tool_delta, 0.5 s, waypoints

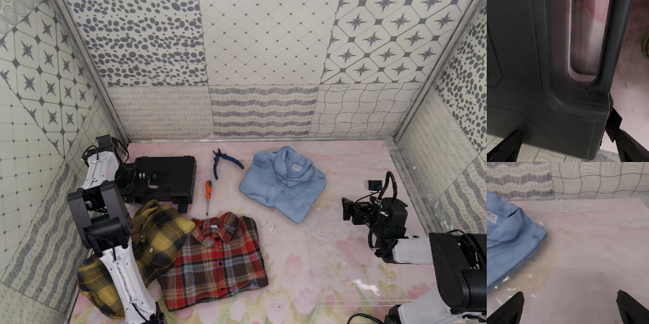R 370 809 502, -9 43 90, 100 6 7, 94. L -399 825 563, -2 98 22, 3 22 -98, 93. Camera 893, -1 77 64, 100 1 0

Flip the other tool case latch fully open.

R500500500500500500500 L508524527496505500501
